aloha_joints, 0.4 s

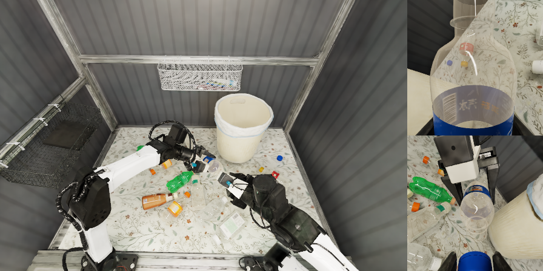R joints 36 41 45 -29 3 -33, 225 -141 265, 74 51 -43, 67 -54 51, 29. L joints -34 110 89 -25 50 88, 333 -74 205, -6 -88 -47, -63 40 -67, 57. Camera -62 -59 809, 68 2 -74, 2 -100 -1
[-0.593, 1.919, 1.556, -0.439, 0.867, 1.528, 0.61, 0.635, 0.712, 0.778, -0.508, 0.051, -0.581, 0.31]

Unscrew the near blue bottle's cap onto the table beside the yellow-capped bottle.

[-0.593, 1.919, 1.556, -0.440, 0.867, 1.528, 0.17, 0.449, 0.702, 0.778, -0.577, -0.090, -0.549, 0.00]
